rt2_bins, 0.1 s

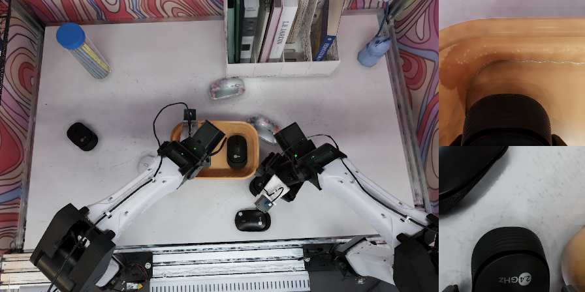R 205 -117 36, -11 40 -91, 70 68 21, 72. L 306 93 38, 36 7 -93, -2 -100 -8, 59. Camera 131 17 834, 22 -1 -97, -4 -100 0

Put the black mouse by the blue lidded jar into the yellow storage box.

0 127 127 127 125 131 128 58 128 128 128 128 128 128 202
